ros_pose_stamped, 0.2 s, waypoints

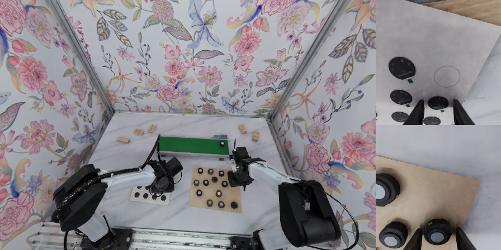R 266 -251 17, 12 3 -99, 18 -98 -1, 41. L 211 98 22, 10 1 -100, 18 -98 1, 37. Camera -44 -36 809, 65 4 -76, 6 -100 -1
right_pose: {position: {x: 0.2665, y: -0.2506, z: 0.0169}, orientation: {x: -0.994, y: -0.092, z: -0.059, w: 0.010}}
right_gripper: {position: 0.0409}
left_pose: {position: {x: 0.2115, y: 0.0984, z: 0.0216}, orientation: {x: 0.995, y: 0.089, z: 0.048, w: 0.001}}
left_gripper: {position: 0.0368}

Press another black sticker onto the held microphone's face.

right_pose: {position: {x: 0.2683, y: -0.2500, z: 0.0190}, orientation: {x: -0.994, y: -0.090, z: -0.062, w: 0.010}}
right_gripper: {position: 0.0403}
left_pose: {position: {x: 0.2115, y: 0.0984, z: 0.0218}, orientation: {x: 0.995, y: 0.089, z: 0.047, w: 0.000}}
left_gripper: {position: 0.0367}
